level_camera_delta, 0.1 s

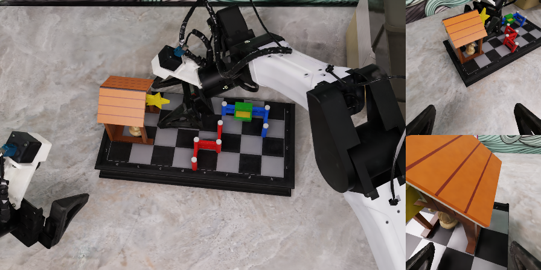R -84 667 453, -89 41 -18, -19 3 98, 88. L -220 584 255, 48 56 68, 82 1 -58, 92. Camera 731, -1 87 50, 100 1 0

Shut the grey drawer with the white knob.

R520470506504504496501 L500500500500500500501
